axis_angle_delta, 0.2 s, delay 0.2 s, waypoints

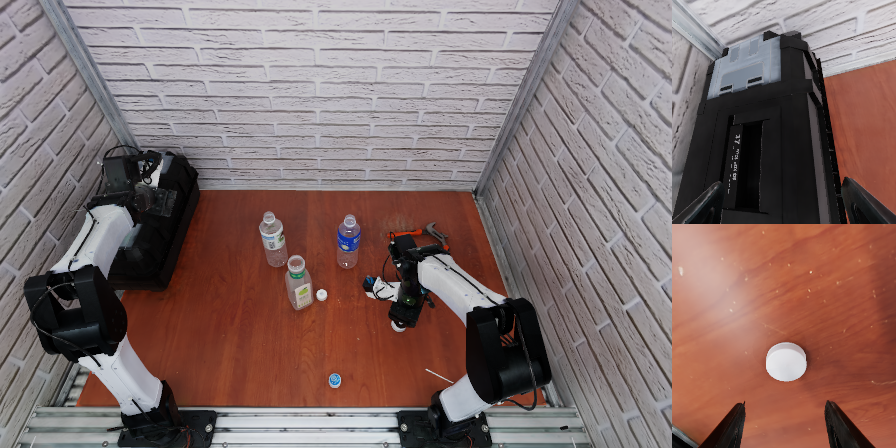R 245 -237 68, -2 0 -100, 90 -43 -2, 58. L 509 426 224, 74 24 -63, -1 -93 -36, 85. Camera -131 -51 893, 63 -1 -78, 0 -100 2

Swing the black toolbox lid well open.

right position: 0.3 0.2 -2.6; rotation: -0.31 -0.43 0.85 0.5; gripper: 5.7
left position: 2.3 1.3 -2.6; rotation: 0.34 -0.44 -0.83 0.6; gripper: 8.5
